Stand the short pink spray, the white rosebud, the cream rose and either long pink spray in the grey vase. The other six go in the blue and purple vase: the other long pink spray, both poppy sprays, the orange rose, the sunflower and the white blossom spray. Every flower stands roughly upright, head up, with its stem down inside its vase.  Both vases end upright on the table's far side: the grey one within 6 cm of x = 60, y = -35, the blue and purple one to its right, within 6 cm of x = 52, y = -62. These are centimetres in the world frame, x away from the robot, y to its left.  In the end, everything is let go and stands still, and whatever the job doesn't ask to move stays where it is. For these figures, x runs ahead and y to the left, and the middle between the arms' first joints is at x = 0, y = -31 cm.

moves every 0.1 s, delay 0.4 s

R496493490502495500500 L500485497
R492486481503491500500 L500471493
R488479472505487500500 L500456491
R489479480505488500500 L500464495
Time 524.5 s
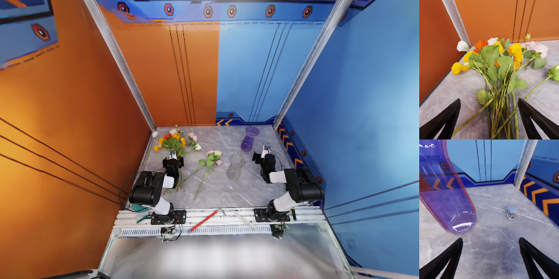C550 R597699386513538592599502485094 L434700380473534590596517522093

R487482480504487499500 L503470493495501500500
R486487476502485499500 L507476489490502500500
R484486469503483499500 L510467485488503499500
R487489477502486499500 L508472489492503499500
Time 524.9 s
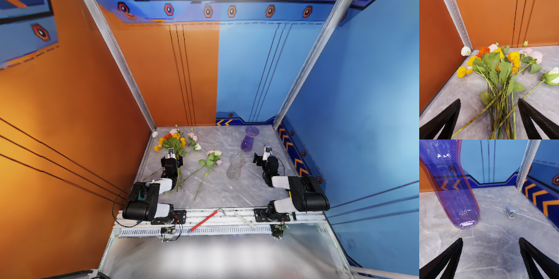C550 R595695381507534594600503492094 L433690378474532591596516522093

R482491475501484499500 L512480485486504498488
R479493471500481499500 L517490480480506498488
R480493470501482500500 L519489480481507498494
R475492468501480500500 L521482478481507497492
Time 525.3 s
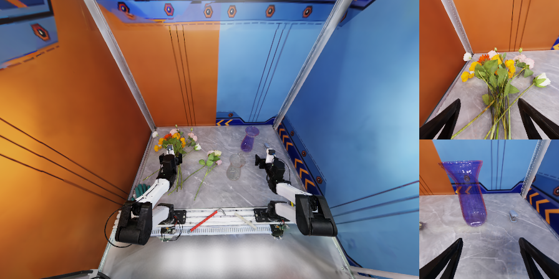C550 R593687374496527596600503503094 L436679376476534591597516520093

R469498466499477500500 L522486474478508497492
R473503471497480500500 L518492477481507497500
R470504471497478500500 L519493475479507497492
R466506469497476501500 L522496473476508497492
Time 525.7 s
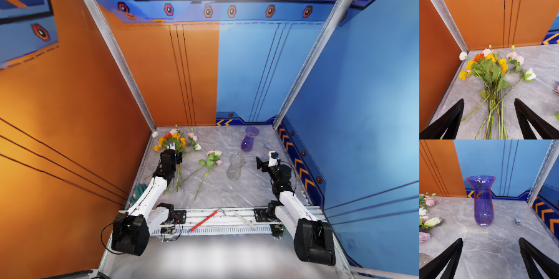C550 R590680366483520596598501517094 L441672372482547586598517511080

R473506475497481501500 L518495478481507497500
R469503474499479501500 L519490476481507497492
R464505473498477501500 L520491472478507497492
R461506471498475501500 L524486472477509497489
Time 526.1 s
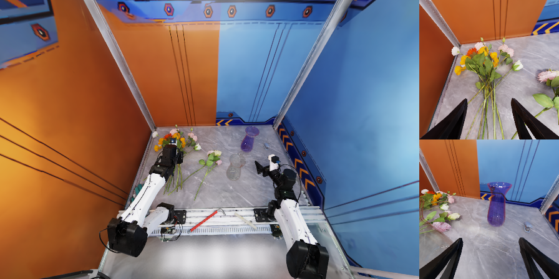C550 R583676358466518592594499535094 L447667367490562578599515501069

R463504473499477501500 L524485472479508496492
R467506476499479501500 L518491472480507497500
R477506483498485501500 L510497476485504498500
R482506486499488501500 L508498480487503499492
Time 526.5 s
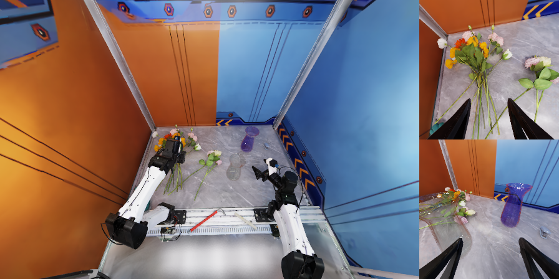C550 R575675350449516584585499552094 L455663362498575566599511490058

R484504487499489501500 L507496482489503499492
R484504487500490501500 L508492486490503498500
R485503488500491500500 L507492488492502498500
R487503489500492500500 L506493488493502499500
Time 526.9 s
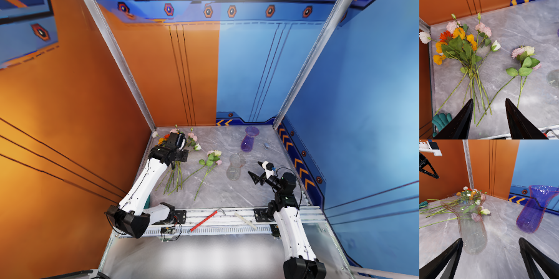C550 R566675345434515574575499566094 L461659357505584553598506481051

R488503491499493500500 L507494488493502499500
R489503491500493500500 L506493489494502499500
R489502491500493500500 L506492490494502499500
R492502493500495500500 L504494492495501499500
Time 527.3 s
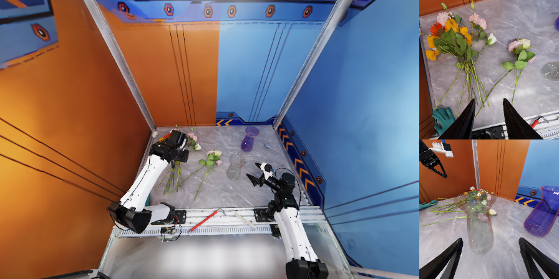C550 R562676342428515568569499573094 L463658354508589546597503478045

R495502494500496500500 L502495493497501499500
R496502495 L500497494
R497502496 L500496495
R498502496 L500496496
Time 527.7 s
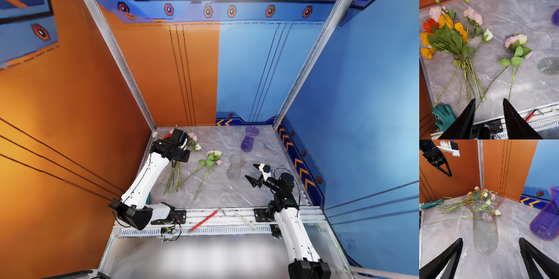C550 R559676340425515564565500576094 L465657352509591541597502475045

R498503496 L500496496
R498503497 L500496497
R499503498 L500496498
L500497499
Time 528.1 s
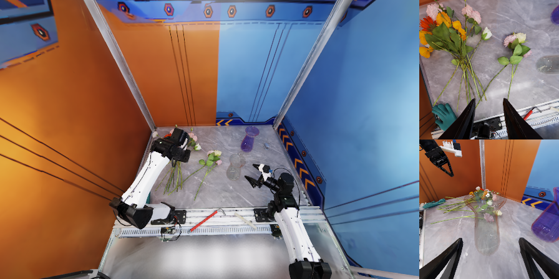C550 R559676340424515563564500577094 L465657352509591539597501475045

hold
hold
hold
hold
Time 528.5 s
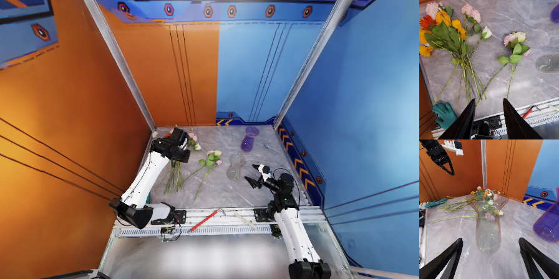C550 R558676339423515562563500578094 L465656351510592539597501474045

R488499509 L502507501497505502500
R476498518 L504515501494510504500
R476498521 L504516502494511504500
R479494530502507501500 L504521502492513505493
R481486537507510502500 L504523501491515506493
R482484532507508503500 L504522500492514505500
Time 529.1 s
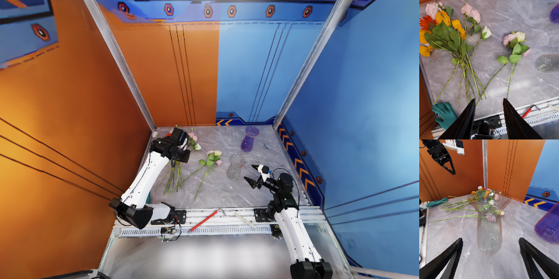C550 R555677338421516559560500580094 L466656351510592538596501473045

R480480536509508504500 L504525500491515506500
R479472539511508505500 L503526499490516506500
R478468535512506506500 L502525498491514506500
R487469526511505506500 L503528498489516507493
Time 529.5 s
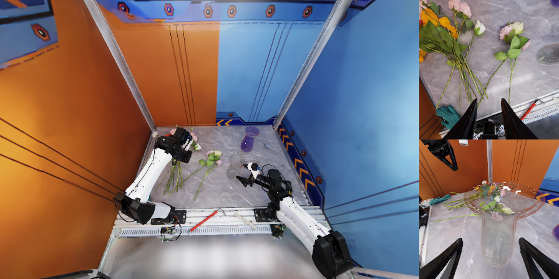C550 R545684343419523554557505582094 L468660351511594531593502462039

R496471517510505506500 L503530497488518507493
R499474512508504505500 L503532497487519508493
R499479510506503504500 L503531497488518507500
R499481509505503504500 L502526496490516506500
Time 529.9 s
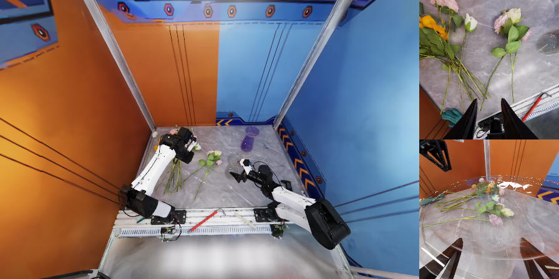C550 R539685350421524557559504580094 L469665352510597523587503450037

R498482508505502504500 L501518495492512504500
R498485507504502503500 L500517494492510504500
R499491504502501502500 L500517494492509504500
R500497502 L501517495492509504500
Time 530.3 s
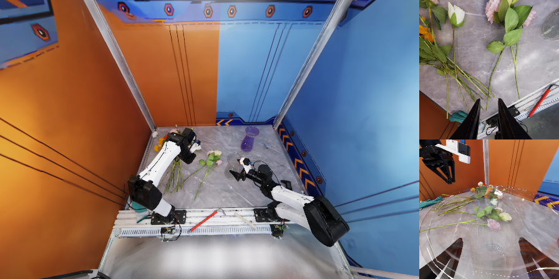C550 R538682352422520559561501580094 L470672353507599513578503438030

L501517495492509504500
R500502500 L500516496493509504500
R500502500 L500514496494508503500
L499511496495506502500
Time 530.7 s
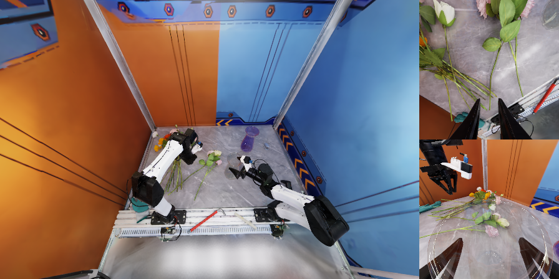C550 R538678354422515561562500579094 L470676353505600508572502431030

L498508496496504502500
L498508496496503502500
L498508496496502502500
L498508496496502502500
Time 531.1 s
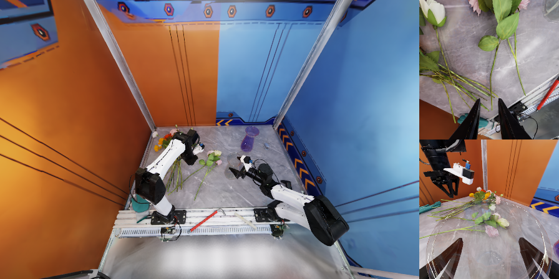C550 R538678354422515561562500579094 L471678353503600504567501426030

L498507496496502501500
L498505496497501501500
L498503496
L499503496
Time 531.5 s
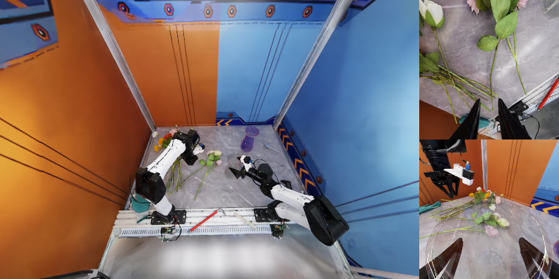C550 R538678354422515561562500579094 L471679353503600504566501425030

L499502497
hold
hold
R501501500500500500460
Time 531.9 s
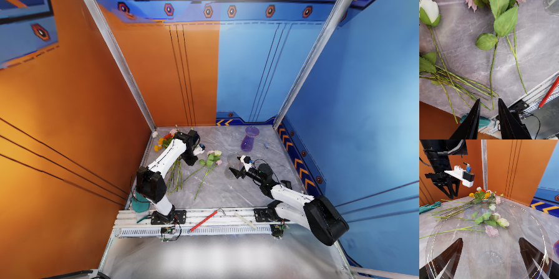C550 R538678354422515561562500579094 L471680353502600502565500424029

R501501500500500500460
R501501500500500500460
R501501500500501500460
R501501500500501500460
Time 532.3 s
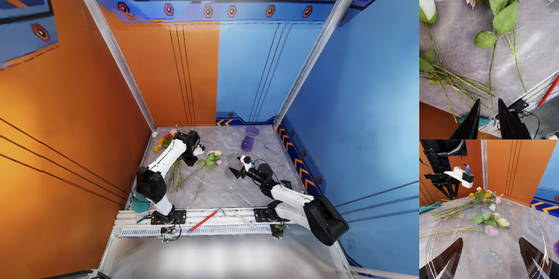C550 R538678354422515561562500579085 L471680352502600501565499424029

R501501500500501500460
hold
hold
hold
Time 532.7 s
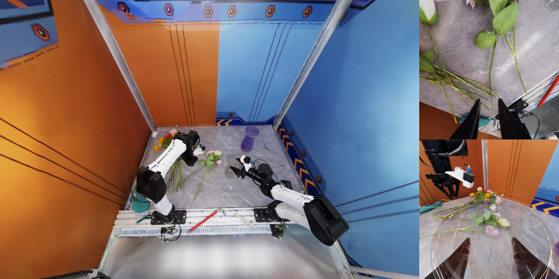C550 R537678354422515561561500579069 L471680352502600500565499424029

hold
R501492500 L505514502503504496500
R501483500 L509529503505507493500
R500478500 L512533505507509491500
R498469500 L516529512512510488500
R497460501502498501490 L520526519515510487500
R496457501504498502490 L519520519515508488500
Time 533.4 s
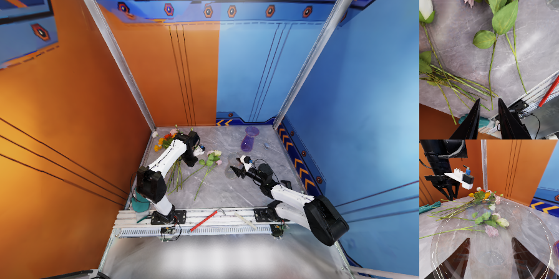C550 R538678354423516562562500578069 L471684351502600499564498423029

R495446504507498504490 L518520520513506490500
R495434507510498505490 L517520520511504492500
R493433522512499506490 L515519519509503494500
R493434534515501507490 L514520517507503496500
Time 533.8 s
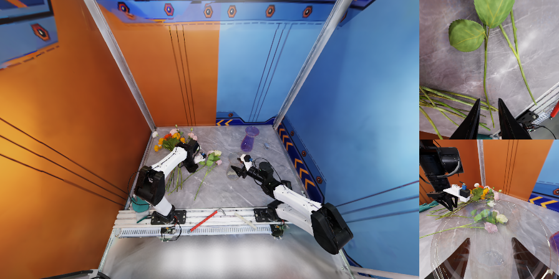C550 R539677354425524562564504576069 L473698349509600499558494418029

R493443540515501507490 L512519515506502497500
R493451543515502507490 L510520512505502497500
R492449546517502507490 L509519511505501497500
R491442548520502508490 L509519512504501498500
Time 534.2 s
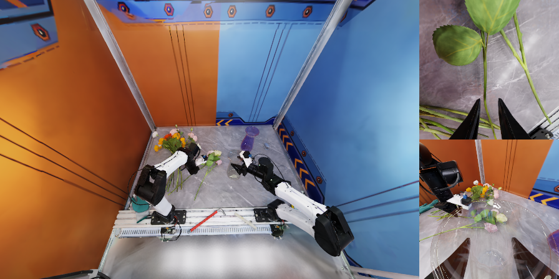C550 R539673357427529561565506575069 L475706351514599505555496417029

R492435536522501509490 L509512511504501498500
R492433537523501509490 L508505510504500498500
R491435541522501509490 L506500508504500498500
R490439549520502508490 L504498507503500498500
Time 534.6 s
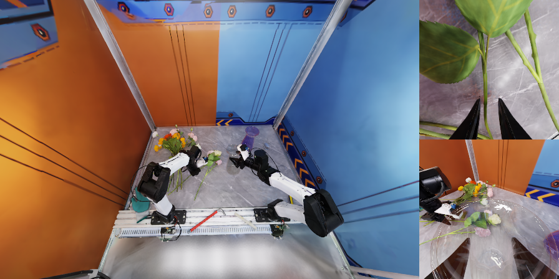C550 R538676368431535563570508571069 L477713352514599506554497416029

R491441553520503508490 L503499505
R491440553520504508490 L503499505
R492439539521502508490 L503499504
R492439537521502508490 L502499503
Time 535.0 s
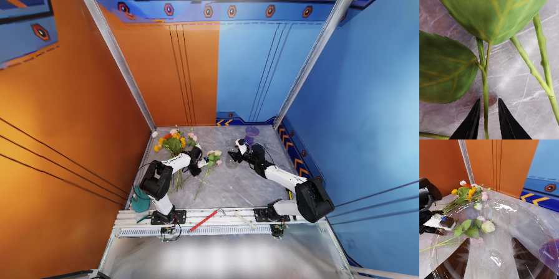C550 R537675379434534567572507569069 L478715354515599507553498415029

R490439540520502508490 L501499502
R486440550519504508490
R488440540519503508490
R489440536519503508490
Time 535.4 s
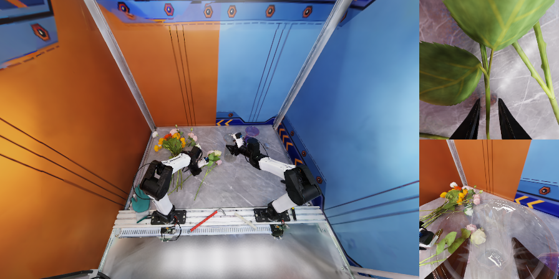C550 R536675392438534571576506564069 L478715355516598509553499415029

R487441538519503508490
R481442547519504508490
R478443549518505507490
R476442546518505507490
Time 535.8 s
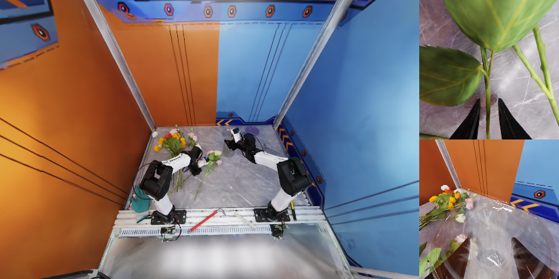C550 R535675403442533575580504560069 L479715355516598509553499415029

R474442545517505507490
R475444544516506507490
R475446544516506507490
R476448544515507507490
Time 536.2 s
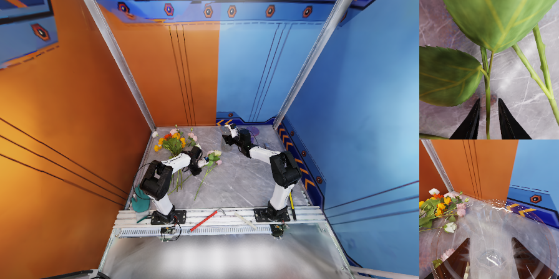C550 R531675415447532579584503555069 L479715355516598509553499415029

R477448542515507507490
R481455534514505507490
R484461527514504507490
R489465517514502507490
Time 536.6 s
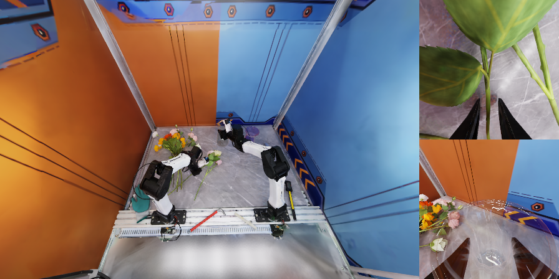C550 R524675428453530583587501549069 L479715355516598509553499415029

R492469511514501507490
R493475507513499506490
R493481505512499506490
R493486504511498505490
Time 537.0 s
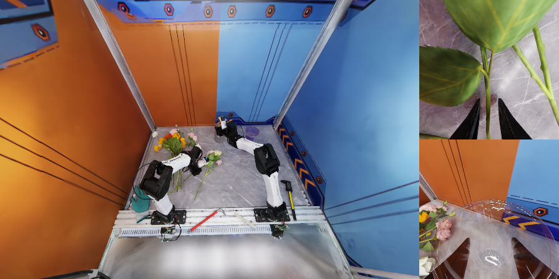C550 R520676438459529586590500543069 L479715355516598509553499415029

R493492502509498505490
R493496502508498504490
R493499501507498504490
R494502501506498503490
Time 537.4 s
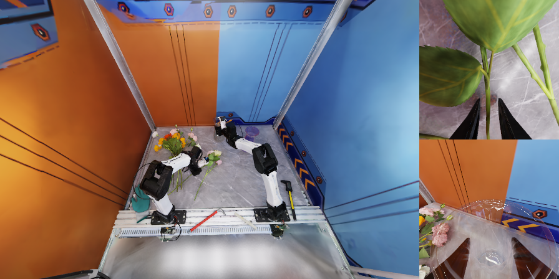C550 R519676440460525588591499542069 L479715355516598509553499415029

R494502500504498502490
R494504500503497502490
R494507499502497501490
R494510499502497501490
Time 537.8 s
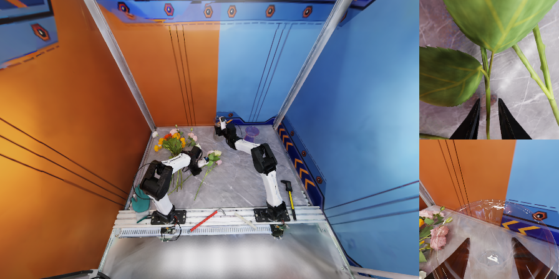C550 R519677440459520589591500542069 L479715355516598509553499415029

R494513499
R494512499
R494512499
R494512499
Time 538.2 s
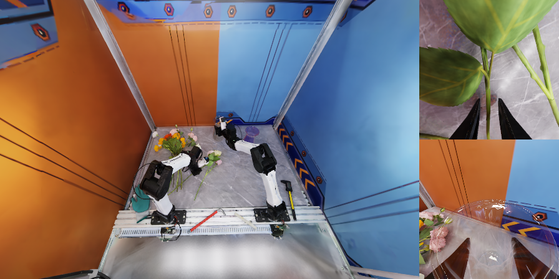C550 R519677440459517590591500541069 L479715355516598509553499415029

R494512499
R494512499
R494512499
R495512499
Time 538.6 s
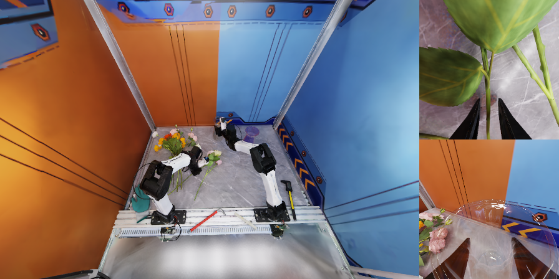C550 R519677441459516590591500541069 L479715355516598509553499415029

R496511498
R496511498497498499490
R496511498497498498490
R497511498497499498490
R497511498497499498490
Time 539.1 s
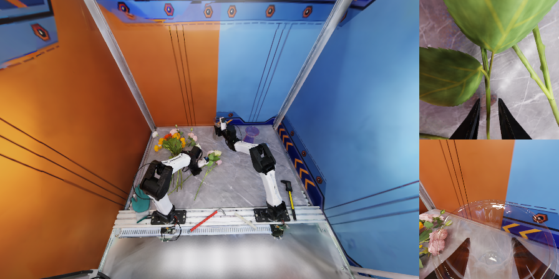C550 R519677441459513590591500542069 L479715355516598509553499415029

R497511498497499498490
R497511498497499498490
R497510498497499498490
R497510498497499498490
R498510498497499498490
R498510498497499499490
R498510498497499499490
R499507499497499499504
R500504499497499499500
R500501500497499499500
R501499501497500499500
R501499501497500499514
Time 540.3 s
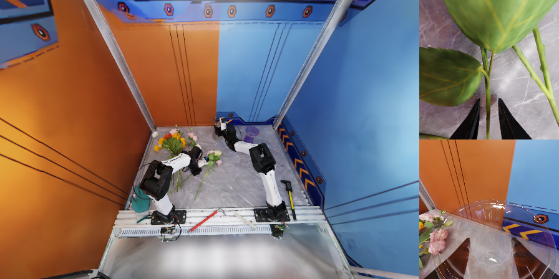C550 R518677441458513590591500542069 L479715355516598509553499415029

hold
R502497501499501500496
R504478503505502503487
R504475503505502504492
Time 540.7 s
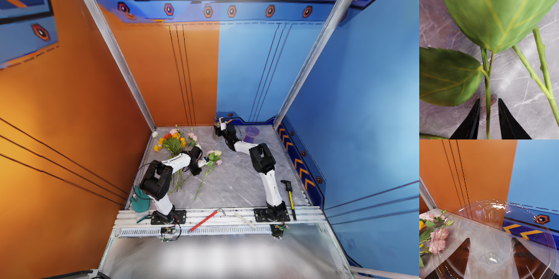C550 R518678441457515589590499543073 L479715355516598509553499415029

R505475503505502504493
R505475503505502504493
R504476503505502503508
R504476503505502503500
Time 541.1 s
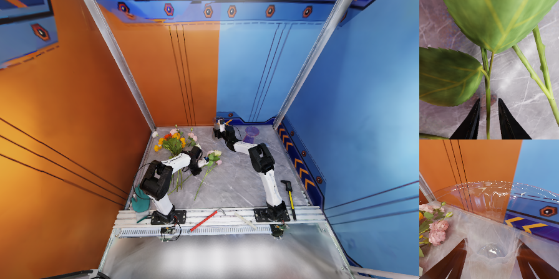C550 R517684440457521588590499544077 L479715355516598509553499415029

R504477503505502503500
R504477503505502503500
R504477503505502503500
R503478502505501503517 L500500500500500500471
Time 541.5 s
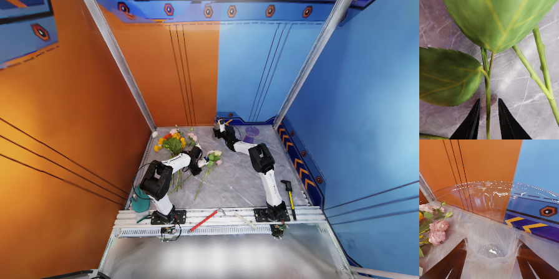C550 R517684440457521588590499544077 L479715355516598509553499415029

R503478502505501503517 L500500500500500500471
R502479502505501502510 L500500500500500500490
R501485502504500501500
R501494502
R501501501
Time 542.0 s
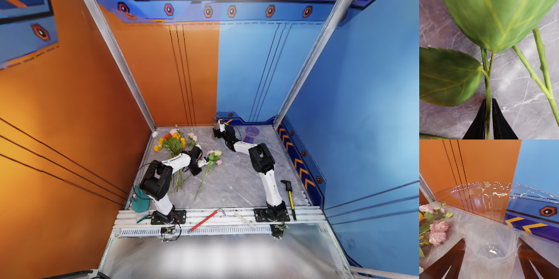C550 R517682440457521588590500544088 L479715355516598509553499415007

R500505500
R500505500
R500505500
R500505500
